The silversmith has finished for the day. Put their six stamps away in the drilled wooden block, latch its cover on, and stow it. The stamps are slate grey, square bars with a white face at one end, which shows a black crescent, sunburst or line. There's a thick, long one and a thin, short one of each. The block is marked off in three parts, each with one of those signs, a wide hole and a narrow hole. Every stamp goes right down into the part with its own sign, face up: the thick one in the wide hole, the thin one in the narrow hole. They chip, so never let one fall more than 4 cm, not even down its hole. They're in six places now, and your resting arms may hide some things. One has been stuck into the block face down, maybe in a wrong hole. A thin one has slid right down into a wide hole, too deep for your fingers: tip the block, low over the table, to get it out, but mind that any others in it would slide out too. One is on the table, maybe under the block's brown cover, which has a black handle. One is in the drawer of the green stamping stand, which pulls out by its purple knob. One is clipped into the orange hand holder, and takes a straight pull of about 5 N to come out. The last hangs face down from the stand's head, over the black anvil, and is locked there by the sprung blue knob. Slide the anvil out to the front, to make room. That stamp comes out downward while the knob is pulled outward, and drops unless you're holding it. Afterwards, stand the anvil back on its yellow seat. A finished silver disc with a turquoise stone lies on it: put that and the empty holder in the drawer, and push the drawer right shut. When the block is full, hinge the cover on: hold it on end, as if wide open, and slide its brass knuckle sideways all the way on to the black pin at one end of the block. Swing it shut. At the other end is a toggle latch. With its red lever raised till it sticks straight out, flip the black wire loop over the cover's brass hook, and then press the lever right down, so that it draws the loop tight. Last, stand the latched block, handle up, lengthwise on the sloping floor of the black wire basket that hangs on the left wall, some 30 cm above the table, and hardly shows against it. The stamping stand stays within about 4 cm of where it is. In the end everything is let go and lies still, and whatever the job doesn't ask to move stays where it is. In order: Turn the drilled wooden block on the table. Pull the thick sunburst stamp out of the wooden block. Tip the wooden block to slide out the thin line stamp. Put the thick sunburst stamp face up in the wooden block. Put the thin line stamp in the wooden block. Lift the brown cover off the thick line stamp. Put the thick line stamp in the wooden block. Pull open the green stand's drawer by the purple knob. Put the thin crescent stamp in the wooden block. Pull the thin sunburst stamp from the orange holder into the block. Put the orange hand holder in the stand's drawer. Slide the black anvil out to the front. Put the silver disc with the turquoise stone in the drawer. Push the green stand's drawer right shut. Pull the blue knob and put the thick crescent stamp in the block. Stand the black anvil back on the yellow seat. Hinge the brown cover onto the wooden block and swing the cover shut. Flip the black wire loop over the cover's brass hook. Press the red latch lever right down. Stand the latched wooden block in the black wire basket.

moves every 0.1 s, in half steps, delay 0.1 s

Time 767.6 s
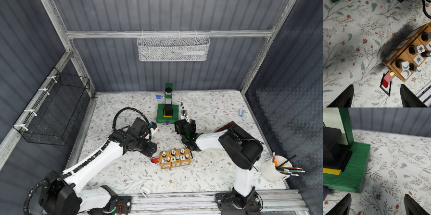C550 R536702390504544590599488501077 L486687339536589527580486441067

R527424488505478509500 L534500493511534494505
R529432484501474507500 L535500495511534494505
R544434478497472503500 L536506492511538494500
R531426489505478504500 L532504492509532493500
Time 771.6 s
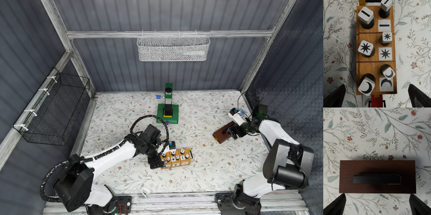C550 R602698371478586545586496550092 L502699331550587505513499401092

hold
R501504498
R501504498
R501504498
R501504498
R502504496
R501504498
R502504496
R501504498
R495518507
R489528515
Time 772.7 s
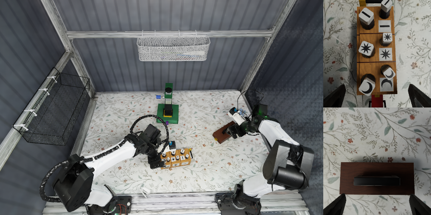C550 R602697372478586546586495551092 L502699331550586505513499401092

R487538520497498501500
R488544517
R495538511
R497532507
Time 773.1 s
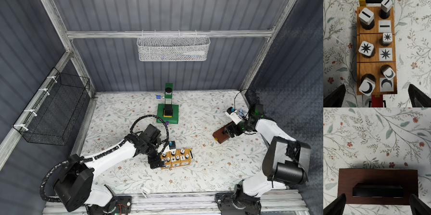C550 R600700375477586546585495552092 L502699331550586505513499401092

R498532506
R497536503
R497538503
R497538501
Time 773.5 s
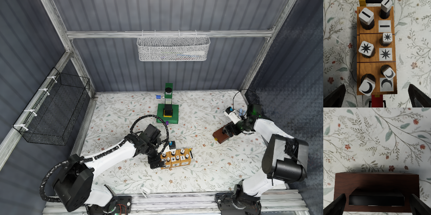C550 R599701377477585547585494552092 L502699331550586505513499401092

R497534501
R499530497
R498526495
R499524493
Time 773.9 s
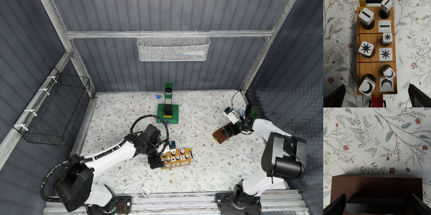C550 R599704378477585547585494552092 L502699331550586506513499401092

R500524491
R500524491496502500460
R500524491496502500460
R501520492496502500460
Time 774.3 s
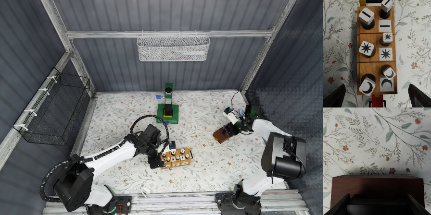C550 R598704378477585547585494552079 L502699331550586506513499401092

R501520494496500500460
R501520492496500500460
R501520492
R499520493
R501520494
R499520493
R501520494
R501520494
R501520494
R501520492
R500520491
R499520493
R501520494
R500520491
R501520494
R500490491 L509522500
R500460491 L519544502502498501500
R500436491 L527560503502496501500
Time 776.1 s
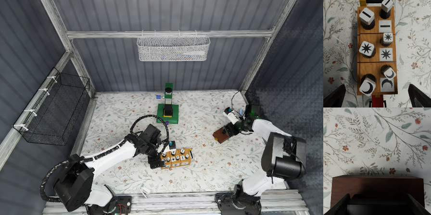C550 R598704378477585547585494552080 L502699331550586506513499401092

R492410483494502504490 L528568501
R484388482498504510490 L531562505
R484400487502502510490 L525542509
R464426467499504522490 L515524505
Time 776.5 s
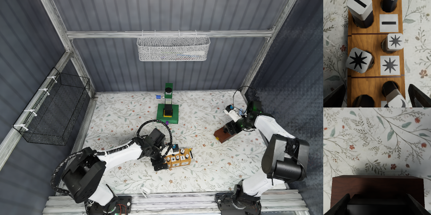C550 R598696376477587543586498550080 L506709332548587506514499401092

R444454448494506534490 L508512501
R447466451492506534490 L503510497
R440466443491506540490 L501512494
R433462443492508544490 L499514493
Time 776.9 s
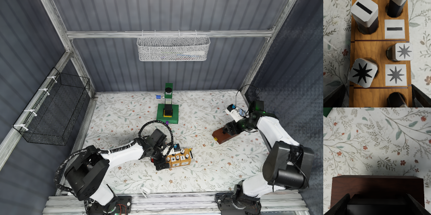C550 R593692370469586540588510546080 L508709333550586508515500401092

R441464450495506537490 L497512492
R436460446493506541490 L497508497499500502491
R431458444494508545490 L501504498499500502491
R440462452494506539490 L500502500500500500482
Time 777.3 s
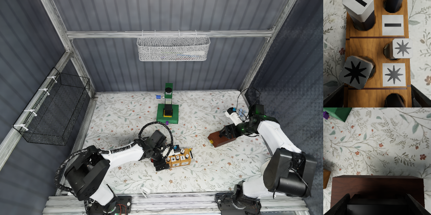C550 R587690363459583537588524542080 L507711332549587507515500401089

R434460445492506543490 L500500500500500500482
R431458444493506547490 L500498500500500500482
R441462450493506541490 L500500500500500500482
R436458446492506544490 L500500500500500500491
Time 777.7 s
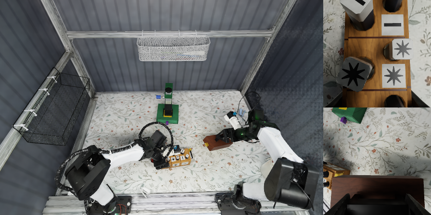C550 R579689354446577535584543534080 L507711332549587507515500401070

R432456446492508549490 L500500500500500500491
R440460452495506541490 L500500500500500500491
R435458448494506545490 L499504497499500502490
R434452447492508549490 L496510494497500503490
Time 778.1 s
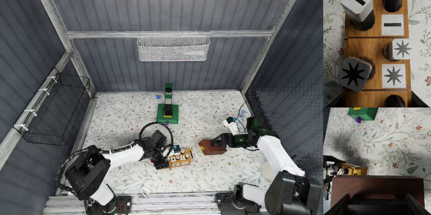C550 R571687346436569534577558527080 L507711332549587507515500401070

R443458456494506543490 L496510494
R440454452494506545490 L495516491
R436452452494508550490 L494520489495500507490
R444456458497504542490 L492520488493500506490
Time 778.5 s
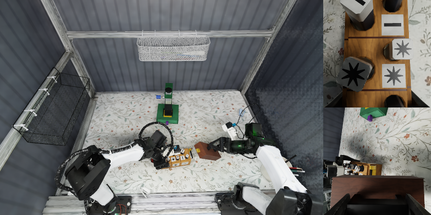C550 R564685339427560533568571519080 L507711332549587507515500401070

R441454455494506545490 L494520489495500507490
R442452457493506547490 L494520489495500507490
R449456461494506543490 L494520489495500507490
R454454465495506541490 L492520488495500507490
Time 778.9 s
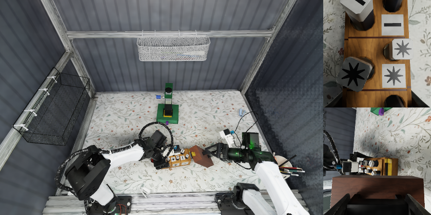C550 R556683330420549534555583512080 L507711332549587507515500401070

R459452474497506538490 L492520488493500506490
R461458474496504533490 L494520489495500507490
R468460479497502532490 L494520489495500507490
R475460487500504526490 L494520489495500507490
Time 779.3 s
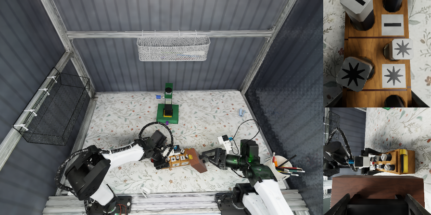C550 R550681324414538535543590507080 L507711332549587507515500401070

R483464495503502519490 L494520489495500507490
R487466505507502514490 L494520489495500507490
R490470518509502510490 L494520489495500507490
R489474521509502508490 L492520488495500507490
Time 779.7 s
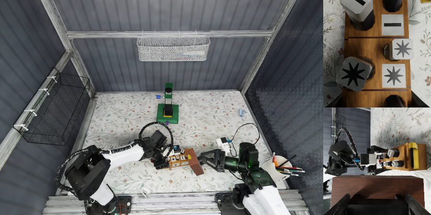C550 R547680322412532535535594502080 L507711332549587507515500401070

R488474523511502509490 L494520489495500507490
R488472523512502507490 L494520489495500507490
R493470521515502506490 L494520489495500507490
R495468515517502505490 L492520488495500507490
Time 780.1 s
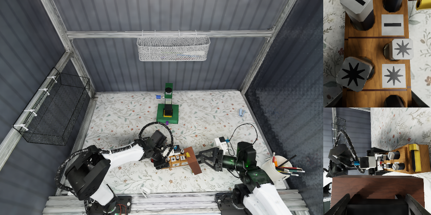C550 R545681324411531534533595498080 L507711332549587507515500401070

R497468512517500505490 L494520489495500507490
R499470508516500503490 L492520488495500507490
R499468508518500503490 L492520488495500507490
R499468508518500503490 L492520488495500507490
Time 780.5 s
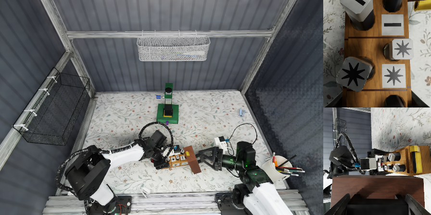C550 R545681325411531535532595498080 L507711332549587507515500401070

R499470508518500503490 L494520489495500507490
R499472508516498503490 L492520488495502507490
R499476508514498502490 L492520488495502507490
R499478508513500501490 L492520488495502507490
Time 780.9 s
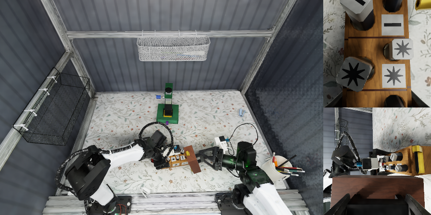C550 R545680325411529535531595499080 L508711332549587508515500401070

R499482506511500500490 L492520488493502506490
R501492503 L492520488493502506490
L492520488495502507490
R500508496494500499490 L492520488496502505490
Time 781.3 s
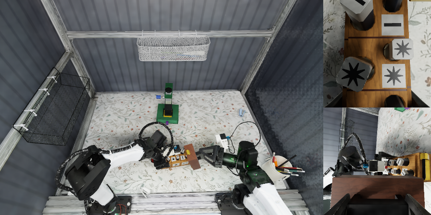C550 R545676326411525538530595508080 L508711332549587508515500401070

R501510494492500499490 L492520488496502505490
R501512494492500499490 L492520488496502505490
R502510496492500499490 L492520488495502507490
R502508496 L492520488495502507490
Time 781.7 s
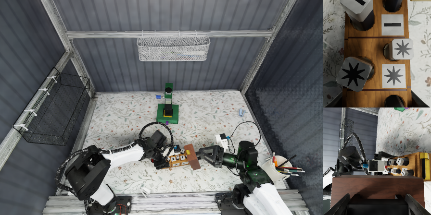C550 R545676326411526537530595507080 L508711332549587508515500401070

R501504498 L492520488495502507490
L492520488495502507490
L492520488496502505490
L492520488495502507490
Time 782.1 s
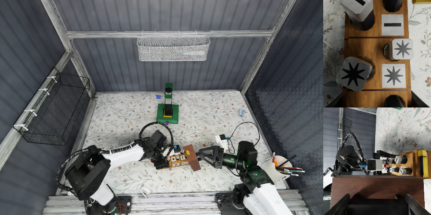C550 R545677326411527537531595505080 L508711332549587508515500401070

L492520488495502507490
R507494505 L492520488496502505490
R512490507502500501490 L492520488495502507490
R514490508 L492520488495502507490
R511494505502498501490 L492520488495502507490
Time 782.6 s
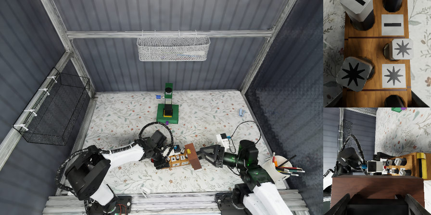C550 R546676327412527538531595505080 L508711332549587508515500401070

R508500501 L492520488495502507490
R508502501500498500490 L492520488495502507490
R504506500 L492520488495502507490
R501508498 L492520488496502505490
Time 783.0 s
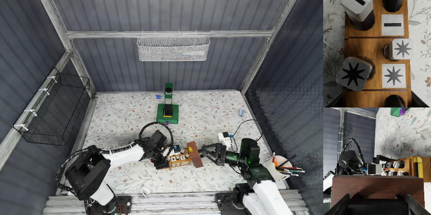C550 R548676329412527540532595506080 L508711332549587508515500401070

R499508497 L492520488496502505490
R499508497 L492520488495502507490
R499506497 L492520488495502507490
R499506497 L492520488495502507490
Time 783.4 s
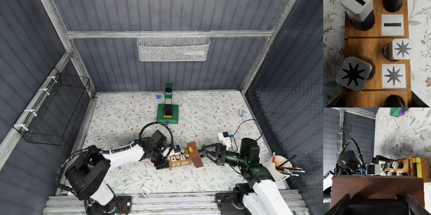C550 R548676329412528539532594506080 L508711332549587508515500401070

R497506497 L492520488495502507490
R499506497 L492520488496502505490
R499506497 L492520488495502507490
R499508497 L492520488495502507490
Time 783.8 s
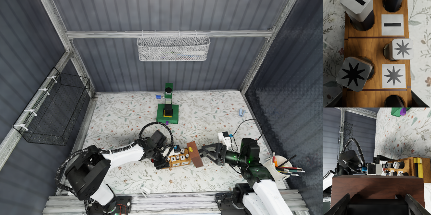C550 R548676329412527539532595507080 L508711332549587508515500401070

R499508497 L492520488495502507490
R501506498 L492520488495502507490
L492520488495502507490
L492520488495502507490
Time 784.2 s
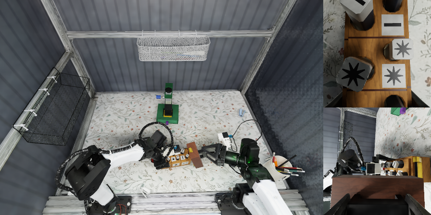C550 R548677329412527538531595506080 L508711332549587508515500401070

L492520488496502505490
R497502501 L492520488495502507490
R493502501 L492520488495502507490
R493496506500498500490 L492520488495502507490
R495492511 L492520488496502505490
R497488518503502499490 L492520488496502505490
R498480521507502499490 L492520488495502507490
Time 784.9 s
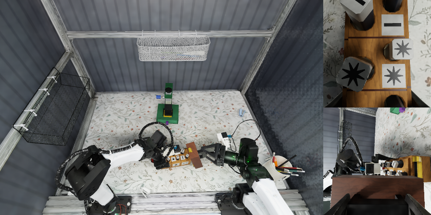C550 R548678329411527537531595505080 L508711332549587508515500401070

R497476518509502500490 L492520488495502507490
R498476521509502500490 L492520488496502505490
R498474525510502498490 L492520488495502507490
R499474523510504498490 L492520488495502507490
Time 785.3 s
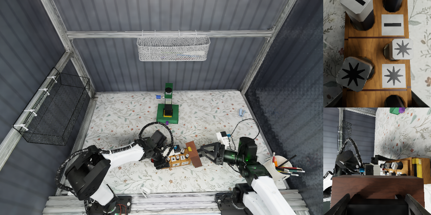C550 R547678331411527537531595505080 L508711332549587508516500401070

R498480519510504498490 L492520488495502507490
R499484513510502498490 L493520486493504506490
R499488513510502498490 L493520486495504507490
R500488511510502498490 L493520486495504507490
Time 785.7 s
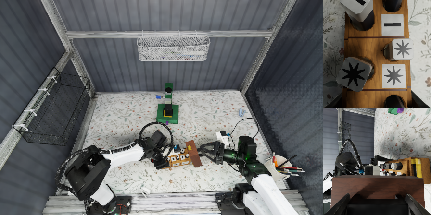C550 R547678331411528537531595503080 L508711332549587508516500401070

R499488513510502498490 L493520486494504504490
R499488513510502498490 L492520488495504507490
R499488513510502498490 L493520486495504507490
R499486513510502498490 L493520486493504506490
R500488511510502498490 L492520488493504506490
R500488511510502498490 L492520488495504507490
R499488513510502498490 L493520486495504507490
R500488511510502498490 L493520486493504506490
R500488511510502498490 L493520486493504506490
R500488511510502498490 L493520486495504507490
R500488511510502498490 L493520486495504507490
R500488511510502498490 L492520488493504506490
R499488497510502498490 L493520486493504506490
R500490485512500498490 L493520486496504505490
R501490483509500500490 L493520486495504507490
R503498477 L493520486493504506490
R506510476 L493520486496504505490
R504512480 L493520486496504505490
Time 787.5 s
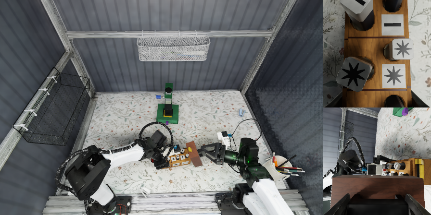C550 R547676329411525539531595510080 L508711332549587508516500401070

R503508488491500500490 L493520486495504507490
R503502497488500502490 L493520486493504506490
R503506499489500500490 L493520486493504506490
R503510499489500500490 L493520486495504507490
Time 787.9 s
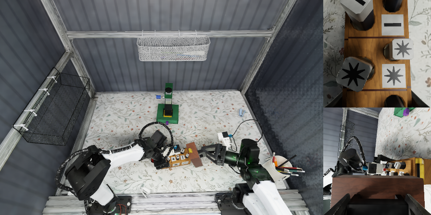C550 R548676329411525539531594510080 L508711332549587508516500401070

R502504496492500499490 L493520486495504507490
R502500496 L493520486493504506490
R502500496 L493520486493504506490
R502498496 L493520486493504506490
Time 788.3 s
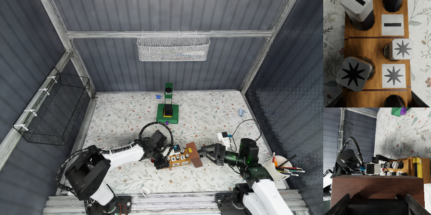C550 R548677329412526538532594508080 L508711332549587508516500401070

R502498496 L493520486493504506490
R502498496 L493520486495504507490
R502496496 L493520486496504505490
R501496498 L493520486493504506490
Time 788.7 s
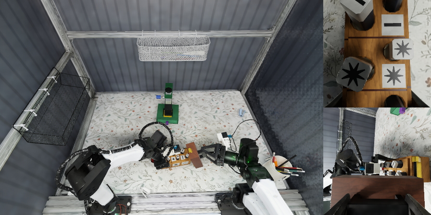C550 R548677329412527538532595507080 L508711332549587508516500401070

L493520486493504506490
L493520486493504506490
L493520486495504507490
L493520486496504505490
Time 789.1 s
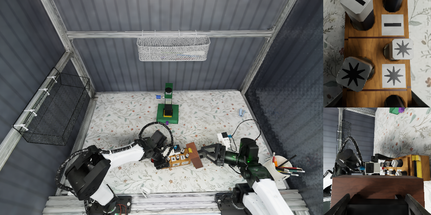C550 R548677329412528538532595505080 L508711332549587508516500401070

L493520486493504506490
R498488504506498502490 L493520486493504506490
R497480507507496503490 L493520486495504507490
R497482512506498502490 L493520486495504507490
R498488514 L493520486494504504490
R495494515 L493520486493504506490
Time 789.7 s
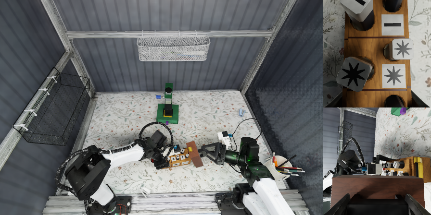C550 R548676329412527538532595506080 L508711332549587508516500401070

R494494515 L493520486493504506490
R493492517506498501490 L493520486496504505490
R493488521508498501490 L493520486496504505490
R494486519511500500490 L493520486493504506490
